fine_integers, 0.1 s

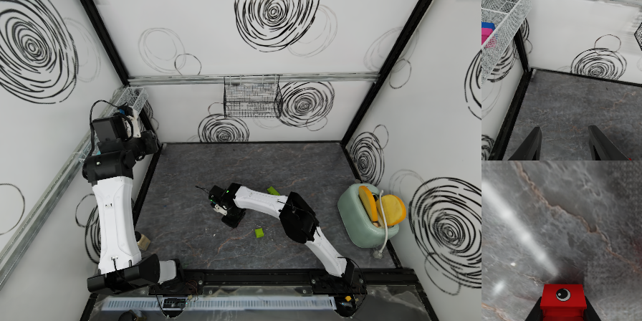R 234 87 18, -1 -1 -100, 84 -53 0, 31. L 360 370 422, 87 5 -50, 13 -98 13, 44. Camera -125 55 885, 64 0 -77, -1 -100 -1
23404,8656,1781,27468,15119,-210,3094,36002,37026,42248,26630,2807,15479,4364

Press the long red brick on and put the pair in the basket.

23706,8539,4523,28204,15059,342,0,33897,34872,41059,26915,2868,14283,4852
